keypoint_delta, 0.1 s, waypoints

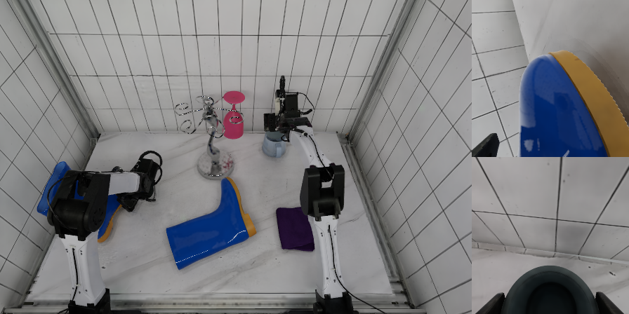R 161 718 810, -11 59 80, 99 -1 14, 75. L -447 837 541, -83 50 23, 46 86 -20, 92. Camera 886, 0 76 65, 100 0 0

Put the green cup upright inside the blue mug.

R504511499519495509491496499 L550469495525514518503515509
